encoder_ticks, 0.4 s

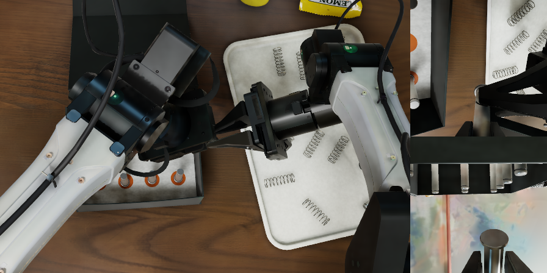R joints 2 120 89 -78 -62 71, 338 -90 144, -18 87 -46, -98 -19 2, 14. L joints -37 111 98 -56 20 -52, 334 -65 170, 8 -48 -87, 18 -86 49, 10. Camera 158 1 872, 24 -10 -96, 0 -99 11
2074,3410,3064,1161,1347,2850,14,1629,3310,3168,1411,2280,1460,10

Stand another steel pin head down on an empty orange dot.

2016,3444,3159,1031,1396,2683,30,1638,3329,3210,1361,2254,1486,0
